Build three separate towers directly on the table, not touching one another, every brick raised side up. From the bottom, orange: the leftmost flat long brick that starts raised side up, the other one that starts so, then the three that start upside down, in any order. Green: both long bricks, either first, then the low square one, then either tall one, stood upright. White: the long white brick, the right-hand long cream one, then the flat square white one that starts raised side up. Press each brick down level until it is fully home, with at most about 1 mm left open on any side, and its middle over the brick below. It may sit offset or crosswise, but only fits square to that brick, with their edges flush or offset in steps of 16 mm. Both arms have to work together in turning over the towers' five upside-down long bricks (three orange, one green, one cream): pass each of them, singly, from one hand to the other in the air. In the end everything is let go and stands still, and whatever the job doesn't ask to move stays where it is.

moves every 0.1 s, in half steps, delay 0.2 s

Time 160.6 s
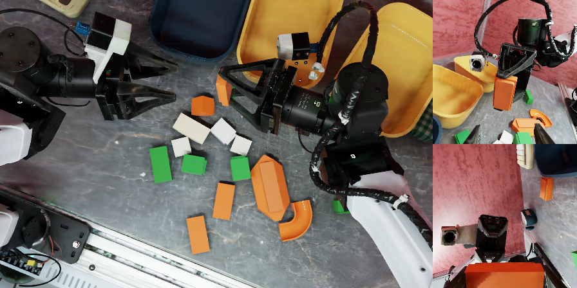C582 R503641292408516535511598484063 L485636290600500494494466406050

R501472491501496513490 L518500497507502497500
R502474493507498508490 L509498495506500498500
R502480495508498505490 L507498495
R503482497508500503490 L505498496
R503486497507500502490 L505498496
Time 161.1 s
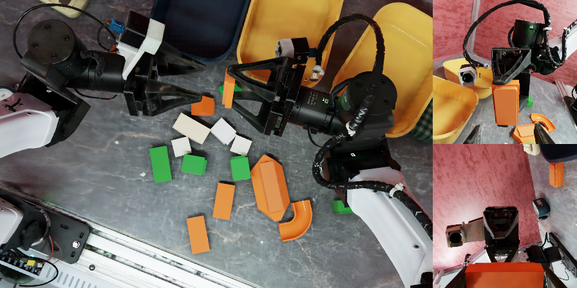C582 R505640291405506530497596473063 L494637291599500487487469406050

R504488499509502501490 L505500496
R504488499509502501490
R504488499509500501490
R502488499507500502490
R502490499 L499504498
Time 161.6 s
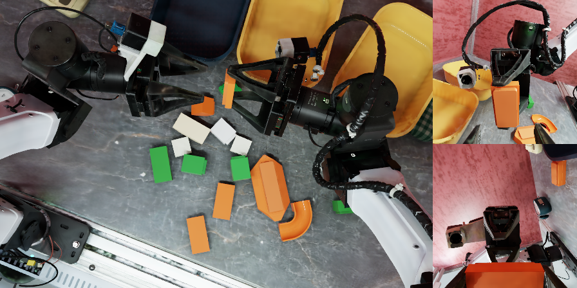C582 R505639291405505530497596474063 L495636290599499487487472405050

R499492498 L499504498
R499496498 L499504498
L499504498
L499504498
L499504498
